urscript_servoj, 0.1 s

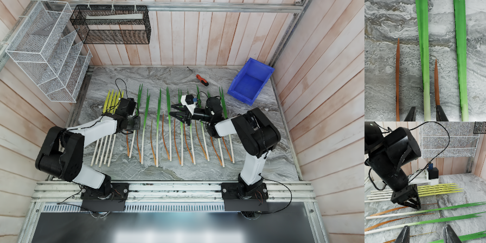R joints 28 106 41 64 -52 -1, 319 10 171, 18 98 -1, 98 -19 -2, 33. L joints -19 87 43 -18 -8 -15, 326 214 41, 48 -2 -88, -5 -100 0, 22. Camera -140 -26 895, 48 -1 -88, 0 -100 1
servoj([0.4907, 1.8549, 0.7131, 1.1188, -0.9069, -0.0192]) # right
rq_move(169) # right
servoj([-0.3357, 1.5234, 0.7544, -0.3207, -0.1388, -0.2690]) # left
rq_move(197) # left

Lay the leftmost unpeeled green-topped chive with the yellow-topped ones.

rq_move(170) # right
servoj([-0.3357, 1.5757, 0.6868, -0.2038, -0.1504, -0.2736]) # left
rq_move(201) # left
